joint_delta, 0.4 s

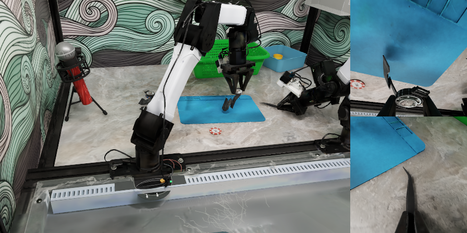R joints 5 76 5 30 -27 -34, 252 -208 14, 63 51 -59, 72 -68 18, 10. L joints -49 131 120 -83 11 -65, 260 -37 93, -17 -7 -98, 28 -96 2, 36. Camera -662 364 557, 84 -17 -51, -18 -98 2

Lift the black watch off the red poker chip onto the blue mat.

R497511494544522477513 L500500500500500500496
